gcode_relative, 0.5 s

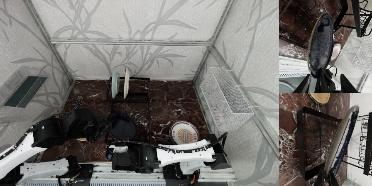R 103 -7 214, 70 32 -64, 67 -1 74, 7. L 140 96 290, 43 -54 -72, 50 -53 69, 51. Camera -128 -59 883, 64 0 -77, 1 -100 1

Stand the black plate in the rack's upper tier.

T1 G91 G1 X21.7 Y-42.0 Z117.7 A24.7 B4.7 C-10.1 S0.0
T2 G91 G1 X86.7 Y94.6 Z19.6 A-0.2 B-0.5 C14.1 S94.8
